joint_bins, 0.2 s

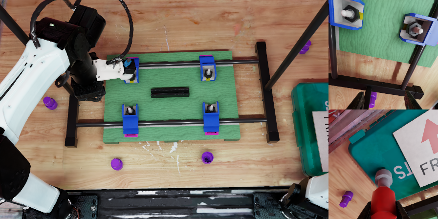R joints -24 101 88 -77 -1 97, 296 -443 140, 1 1 -100, -85 52 -1, 30. L joints -20 99 84 -76 -1 57, 294 201 133, 0 0 -100, -97 -23 0, 49. Camera -7 3 846, 32 3 -95, -1 -100 -3

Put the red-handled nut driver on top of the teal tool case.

128 128 128 128 128 128 49 128 128 128 128 128 128 135
